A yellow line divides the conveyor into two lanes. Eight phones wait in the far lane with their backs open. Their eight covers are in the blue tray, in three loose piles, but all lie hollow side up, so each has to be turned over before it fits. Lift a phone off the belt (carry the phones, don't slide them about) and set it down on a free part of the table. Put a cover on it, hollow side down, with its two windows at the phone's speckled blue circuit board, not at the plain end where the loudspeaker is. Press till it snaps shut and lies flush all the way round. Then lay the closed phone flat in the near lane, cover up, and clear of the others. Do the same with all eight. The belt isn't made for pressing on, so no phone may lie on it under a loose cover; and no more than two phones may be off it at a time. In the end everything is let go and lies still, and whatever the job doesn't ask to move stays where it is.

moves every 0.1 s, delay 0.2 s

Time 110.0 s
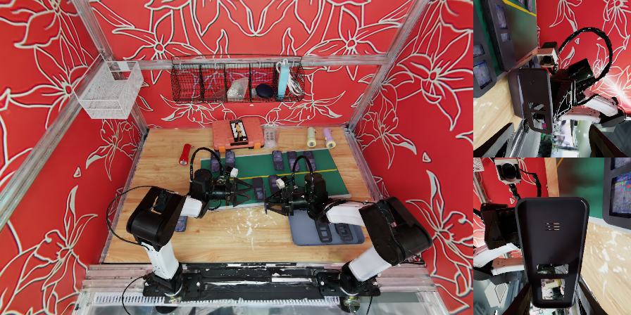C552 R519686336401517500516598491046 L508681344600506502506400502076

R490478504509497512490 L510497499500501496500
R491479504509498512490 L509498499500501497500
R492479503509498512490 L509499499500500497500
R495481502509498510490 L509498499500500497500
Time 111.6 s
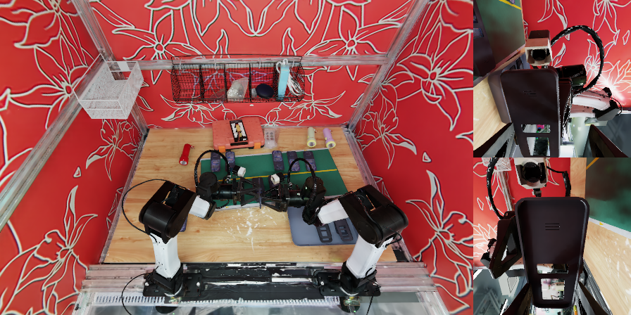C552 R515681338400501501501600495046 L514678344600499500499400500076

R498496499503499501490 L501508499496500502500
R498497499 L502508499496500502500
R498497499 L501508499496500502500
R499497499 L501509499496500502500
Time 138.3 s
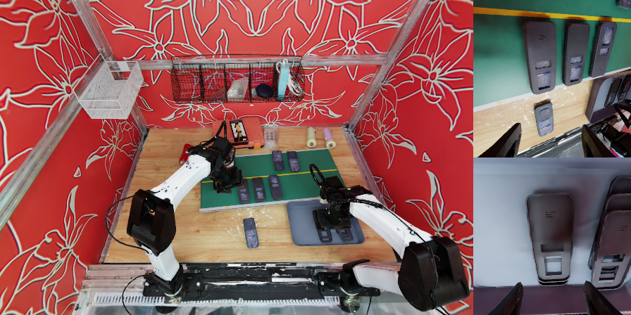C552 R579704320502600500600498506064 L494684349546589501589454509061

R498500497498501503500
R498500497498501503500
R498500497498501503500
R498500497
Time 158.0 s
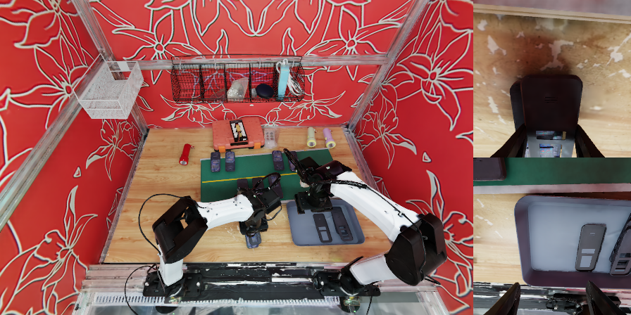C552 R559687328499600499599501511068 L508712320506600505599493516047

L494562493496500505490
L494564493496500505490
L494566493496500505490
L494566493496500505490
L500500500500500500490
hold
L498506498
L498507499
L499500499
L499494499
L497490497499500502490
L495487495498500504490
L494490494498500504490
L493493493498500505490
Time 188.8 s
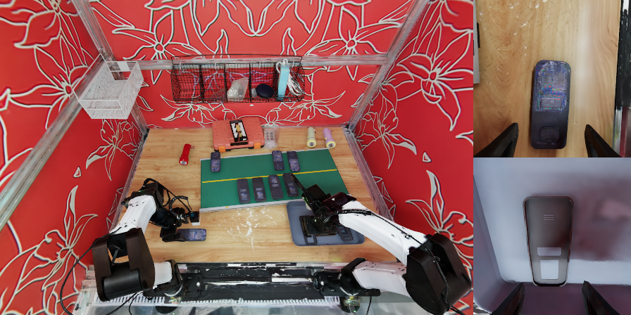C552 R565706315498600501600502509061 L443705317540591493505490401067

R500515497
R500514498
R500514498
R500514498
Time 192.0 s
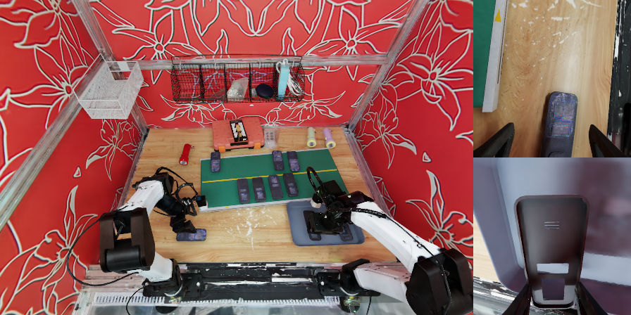C552 R565700315471596498596529504046 L454700325554582482517468407075

R467474513501498532490 L542482506474483483500
R464475518501498533490 L542482507473483482500
R461474523502499533490 L541481509473483482500
R459472526503499534490 L541481509473483482500
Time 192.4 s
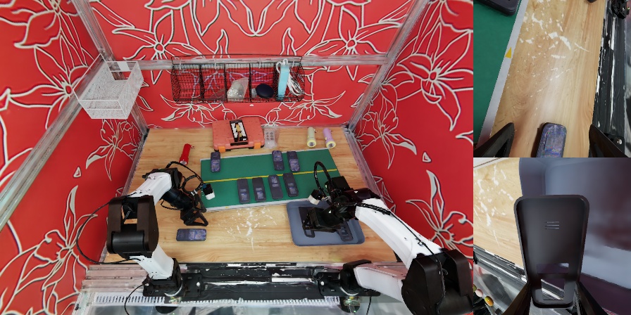C552 R557696317447585495585553503046 L465697328568569476524448418075

R458470529505500534490 L541481510474483483500
R458468530505501535490 L541480511474483483500
R458468530504502535490 L540481513474483483500
R458469528503502535490 L539482517475483482500
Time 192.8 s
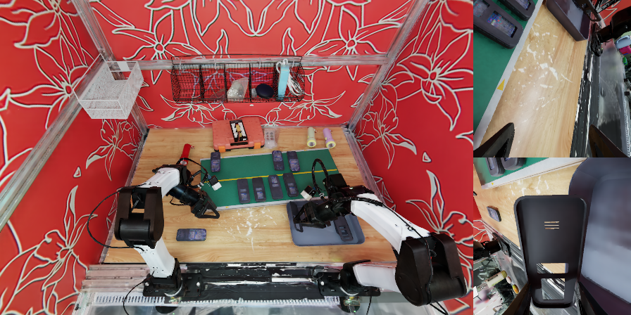C552 R547693322426567495567574501046 L476692331580553474526429435075

R458470525501501535490 L539483518475483482500
R460470523501500535490 L539482519476483482500
R463469524502500535490 L539483519476484482500
R467468523503500535490 L537483518476484482500
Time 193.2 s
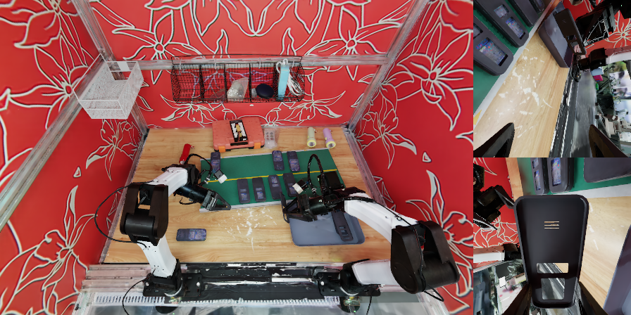C552 R536689329410544497544590498046 L487688335590536478524414455075

R470466522504500535490 L537478520478485481500
R473465520506499530490 L533474521480485481500
R474464518508498526490 L532473521480485479500
R475465514509497521490 L533473518483488481500
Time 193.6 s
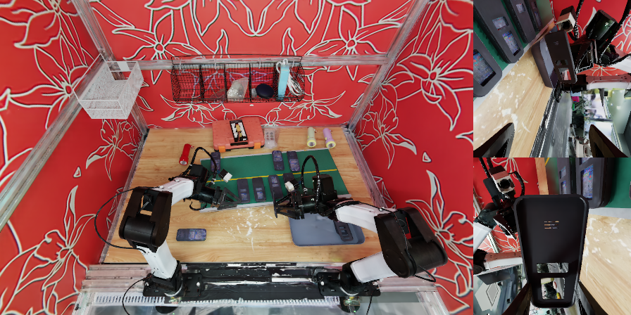C552 R528688334402522500522597492046 L496688338596522486519404479075

R477466510509497517490 L534471513485490482500
R481468507509498513490 L534471509488492483500
R486472506509499509490 L534474505489493485500
R489479506508500507490 L530477503492494487500
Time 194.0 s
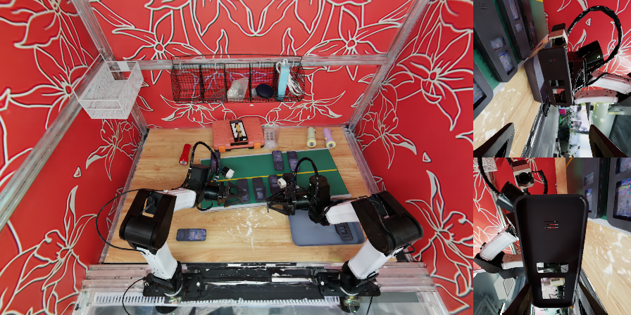C552 R521684336400508499508599492046 L501685343599514492513401491076

R490485507507501505490 L526478503495494489500
R490487508506501505490 L519482503498494491500
R490487508507501505490 L512487504500494493500
R490486508507501505490 L509493503501495495500
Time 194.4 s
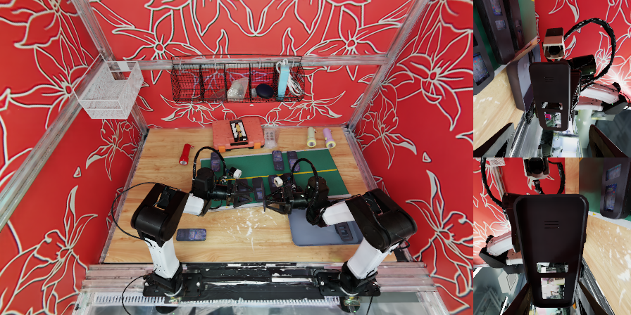C552 R518682336400504497505600493046 L510681343600505494505400501076

R489486508507501505490 L510499502500496497500
R492486508507502504490 L510501501500496497500
R495487508507502504490 L510502501500496497500
R498488508507502504490 L508502501501497498500
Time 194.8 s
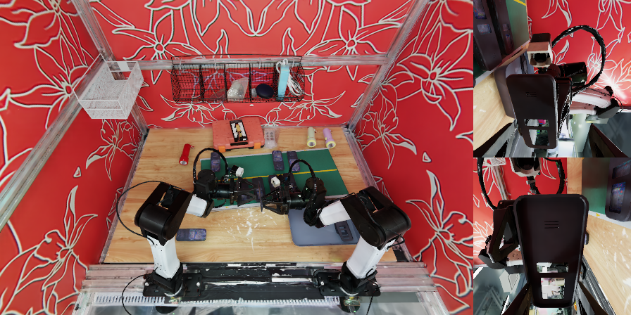C552 R515682336400503497503600493046 L512679343600502497502400503076

R498488508507501503490 L505502501501497498500
R498490507506501503490 L503501501502497498500
R498490507506501503490 L502501501502498498500
R499491506505501503490 L502502500503498498500
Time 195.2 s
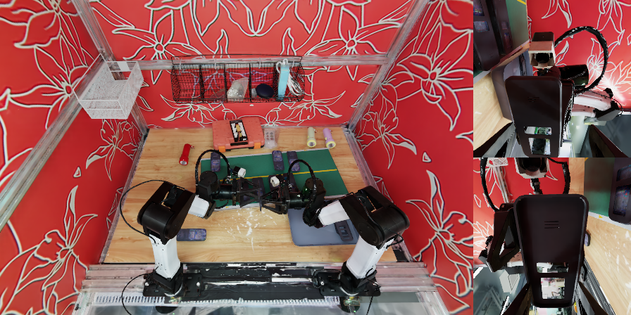C552 R515681336400502498502600494046 L514679343600501498501400504076

R499494504504501502490 L502502500502499499500
R500496502 L501502500
R500498501
hold
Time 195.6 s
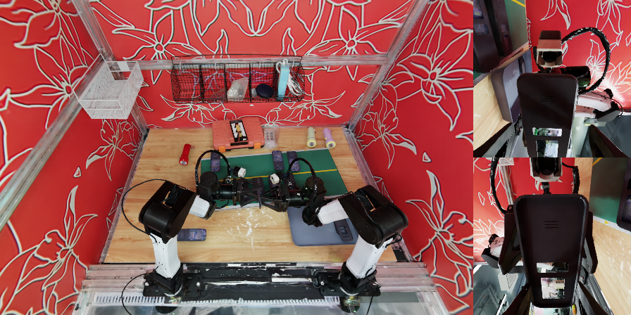C552 R514679337400500499500600499046 L514680343600500499500400503076

hold
hold
hold
hold
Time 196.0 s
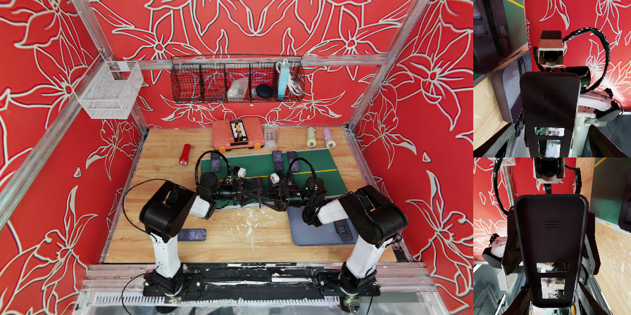C552 R514679338400499499499600500046 L514680343600500499500400502076

L500501500500500500460
L500501499500500500460
L500501500500500500460
L500500499501500500460
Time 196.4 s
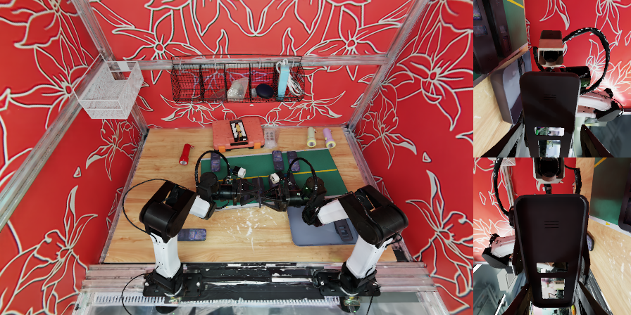C552 R514679338400499499499600500046 L514680343600500499500400502052

L500499499501500500460
L500499499501500500460
R500501500499500499524
R500501500499500499524
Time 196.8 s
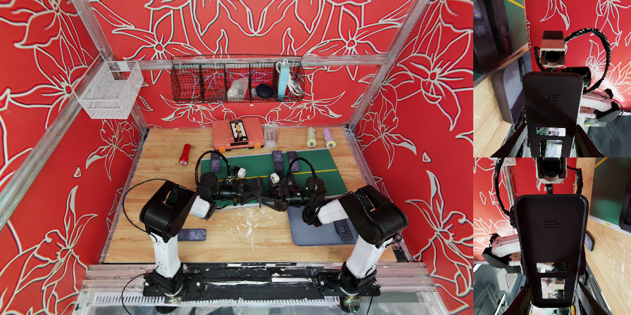C552 R514679338400499499499600500046 L514680343600500500500400503047

R500501500499500499522
hold
R500498500 L501498501
R500497500 L500498501
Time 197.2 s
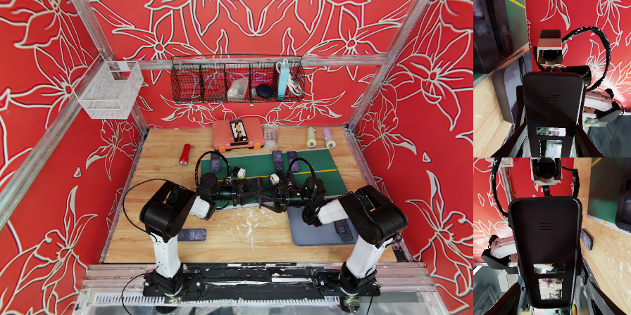C552 R514680338400501499501600497069 L514680343600500500500400502047

R509497501 L492498500
R517497502 L483499500
R522499508501499499500 L476501497499499501490
R525502514501499497500 L472500495499498502490
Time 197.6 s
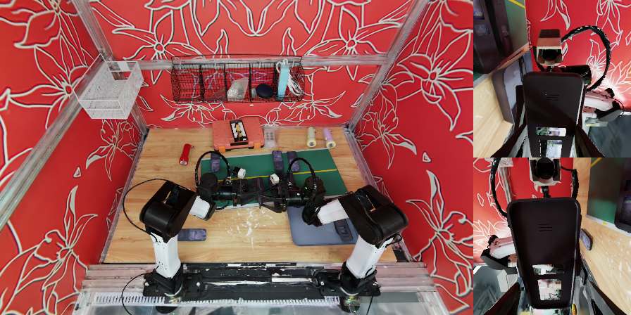C552 R515680339400501500501600498069 L513681343600500500500400503047

R521506515502499490500 L477497492496495505490
R517506515503499483500 L482497492492492509490
R519509517503499478500 L481502492487489513490
R523518519500500475500 L477510494483485516490
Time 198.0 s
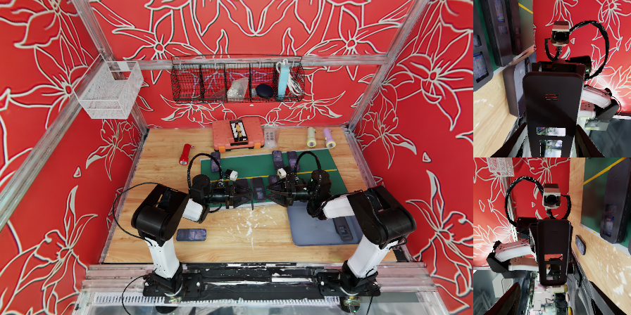C552 R522678346400507504507600504069 L506680341600504505504400506047

R528531523496502472500 L472520494480483518490
R531535524495503470500 L470526492477482519490
R532537523495503470500 L469528490476482519490
R531540520493503470500 L468527489476482519490
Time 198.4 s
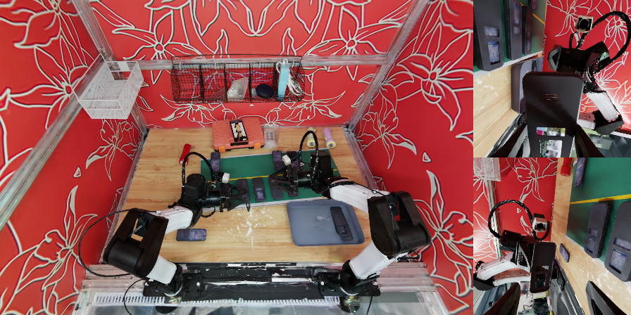C552 R528676358404527509528595513069 L500679339597518518515403518047

R531539519493503471500 L467527487477482519490
R531534522495503472500 L466527486477482519490
R532530524496503473500 L466525486477482519490
R532528526497504473500 L466523486477482519490
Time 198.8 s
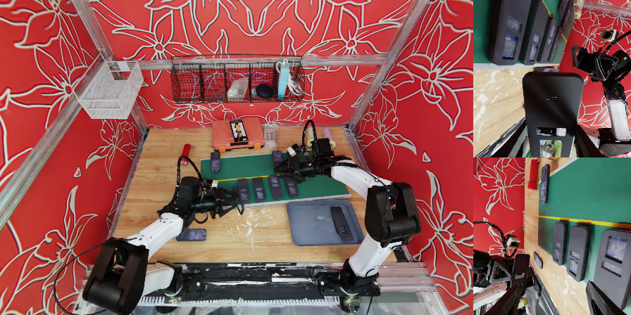C552 R536682369416552514554583513069 L492683335588537529525411537047

R532528527497504473500 L466520487478482518490
R532528528497505473500 L467515488479481518490
R532528527497505473500 L466513487479481517490
R532528525497506472500 L466512487479480517490
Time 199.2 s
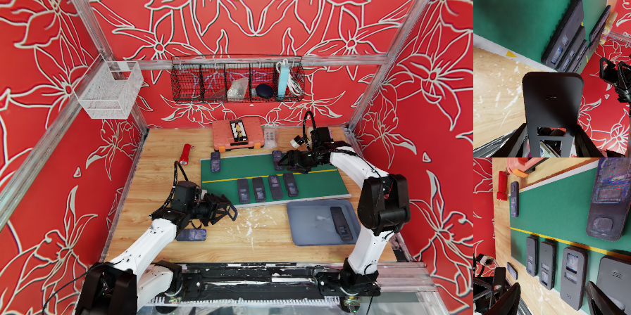C552 R543685380432571520573566514069 L483688331575557533533424557047

R530527521497506473500 L465512486479480517490
R527526518497506474500 L465512485479480517490
R523525515497505478500 L464511484479479517490
R520525513497504481500 L464510484479479517490
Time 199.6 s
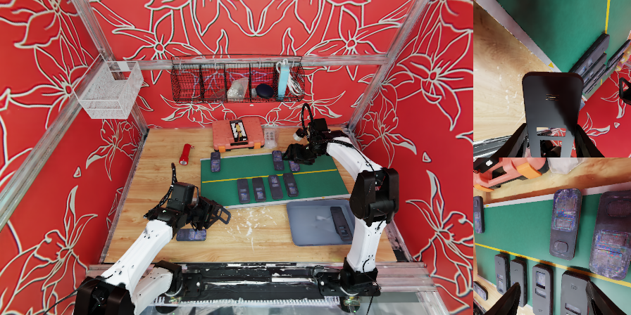C552 R552688390453584527588545512069 L475691328559574533533440573047

R515525510496503483500 L464509483480479517490
R513524508497503484500 L464509483480479518490
R510523506497503485500 L463510482479478518490
R509522504497503485500 L463511481479478518490
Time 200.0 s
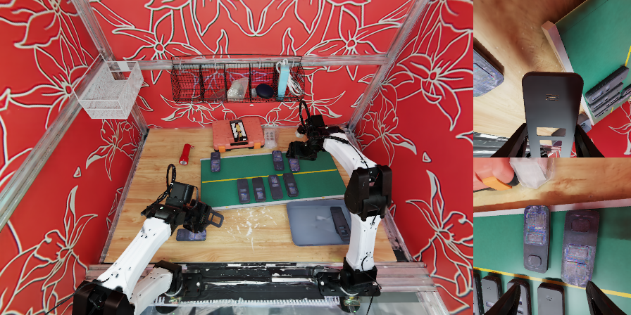C552 R557691396470590530595529510069 L466694325541586529529458586047

R507520504497503486500 L463510480479478518490
R507520504497503487500 L463509479479478518490
R507520503497503488500 L466507481479478518490
R507520503497503488500 L469506482480478519490
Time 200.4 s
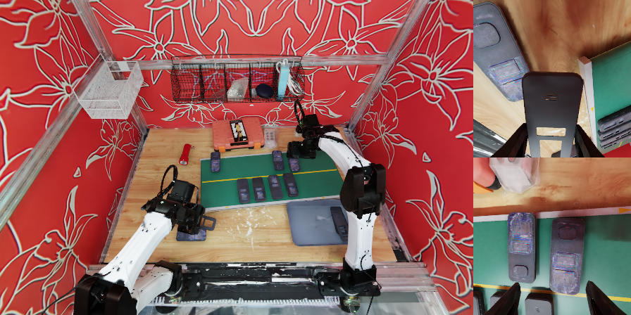C552 R558693398482593532598516509069 L458697321522596519518477596047

R507520503497503488500 L474505483482481517490
R507520503498503488500 L478504484485483514490
R506519500497503491500 L480504484489488510490
R504517498497502494500 L482505485492491507490
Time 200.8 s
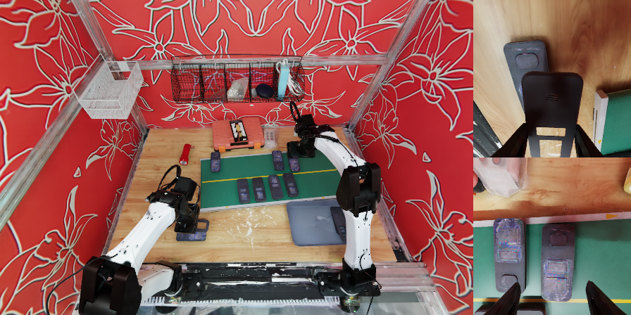C552 R560695400493594534600505507069 L452700319507600507505493600047

R503515498496502497500 L484507486494494505490
R501515498496502498500 L485510485494495504490
R500515498496502499500 L488511486494496503490
R500516497496501499500 L492510489496497503490
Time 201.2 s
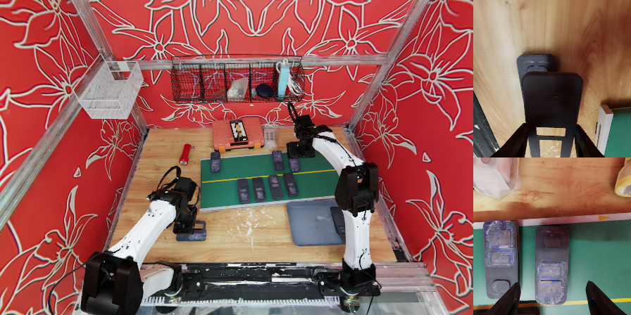C552 R561695401497594535600501506069 L449701318503600504501496600047

R500514496496501499500 L494509491496497503490
R499509497 L494510491496498503490
R499504497 L494510492496497502490
L494511491496497502490
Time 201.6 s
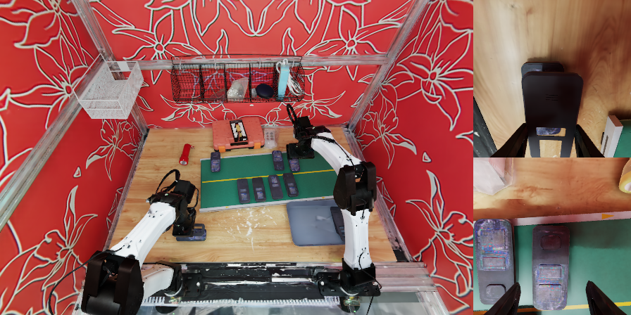C552 R561698400498595532600500506069 L448704317502600504500496600047

L494508491495498502490
L494505491495498502490
L495503491495498502490
L495503491495497502490
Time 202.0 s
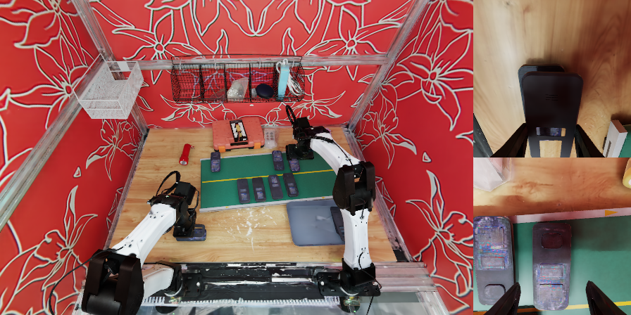C552 R561699400498595531600500505069 L448706317502600505500495600047

L494503490495497502490
L494503490495497503490
L495502490495498503490
L496502490495498502490
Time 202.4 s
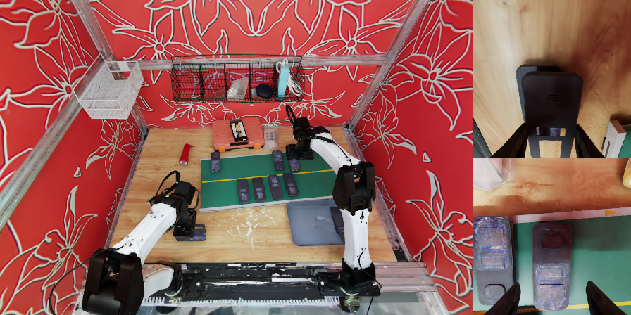C552 R561699400498595531600500505069 L448706318502600505500495600047

L497501492496498501490
L498500495
L499500497
hold
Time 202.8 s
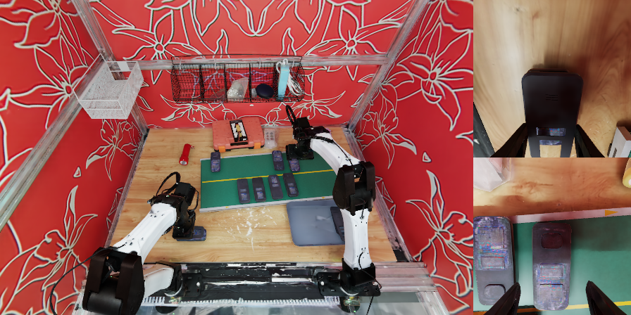C552 R561699400498595531600500505069 L447707315501600501498499600047

hold
hold
hold
R500504500500500500496 L501502503
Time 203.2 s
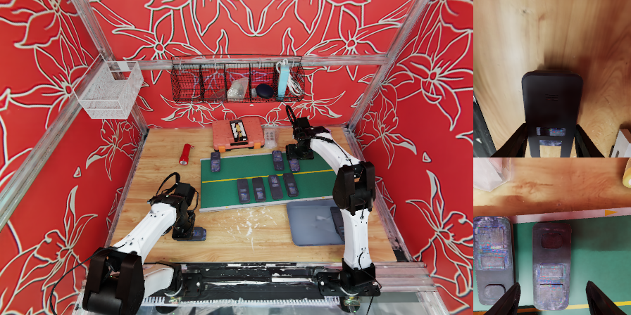C552 R561699400498595531600500505069 L447707315500600500498500600047

R500508500 L502503505501501501490
R500509500 L502504506
R499511501501500501500 L502504506
R499511502 L502504506
R499511502 L502505506
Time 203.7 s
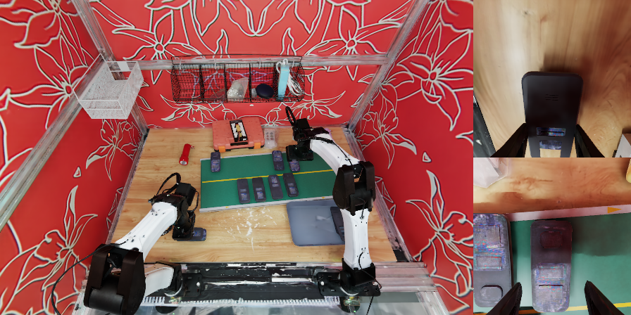C552 R561701399498595531600500505066 L447708315499600498497502600047

R498508503 L503505506
R498506504503501501500 L505507508503501499490
R498507504503501501500 L506508509503501498490
R498507503 L506509508503501498490
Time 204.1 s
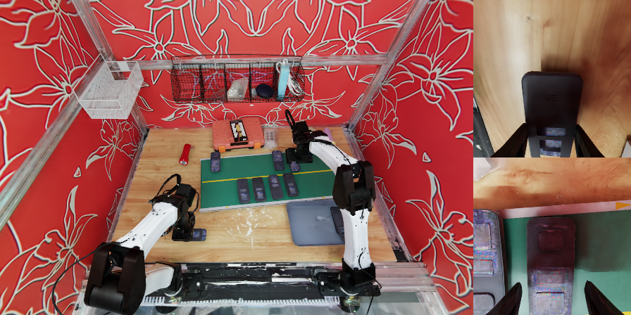C552 R561704399498595531600500505066 L446709314497600497497503600047

R497506503 L506509507503501498490
R497503504 L505510505502501498490
R498502503 L505513503
R498501502 L505512502501501498490
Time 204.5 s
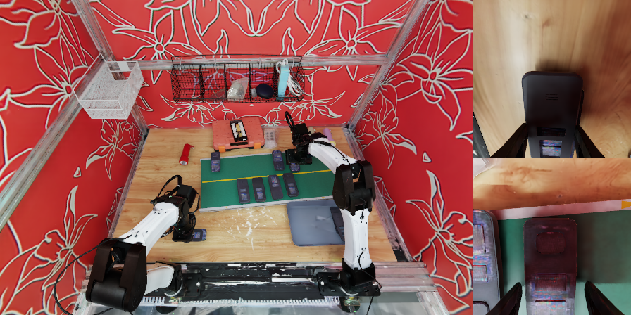C552 R561707399498595531600500505066 L446711314497600497497503600047

R498502501 L504514500
R498502501 L504517498499501498490
R498501501 L504519497498501499490
R498500501 L504520496
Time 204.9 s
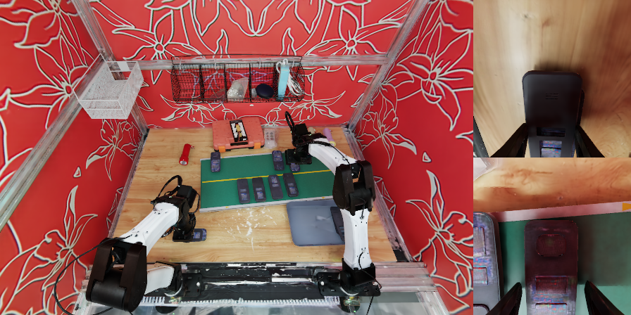C552 R561707399498595532600500505066 L446711314497600497497503600047

L503522495497501499490
L503524494496501499490
L503526494496501499490
L503528492495501499490
